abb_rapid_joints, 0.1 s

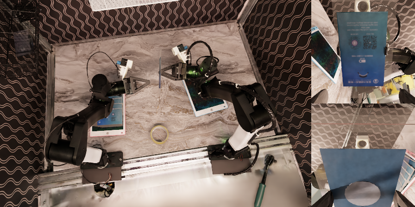R joints 22 106 50 67 -66 76, 335 -8 229, 4 100 7, 40 5 -92, 76. L joints -15 90 34 58 68 -68, 296 65 219, 13 -99 0, -40 -5 92, 91. Camera -25 36 918, 31 -1 -95, -7 -100 -2
T_ROB_R: MoveAbsJ [22.2,105.7,49.8,66.8,-65.6,76.3], vmax, fine, tool0;
T_ROB_R: g_MoveTo 75.6;
T_ROB_L: MoveAbsJ [-15.1,90.1,34.3,58.0,67.8,-68.0], vmax, fine, tool0;
T_ROB_L: g_MoveTo 91.5;

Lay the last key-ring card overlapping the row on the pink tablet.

T_ROB_R: MoveAbsJ [22.2,105.8,49.8,67.2,-65.4,76.4], vmax, fine, tool0;
T_ROB_R: g_MoveTo 72.2;
T_ROB_L: g_MoveTo 92.2;
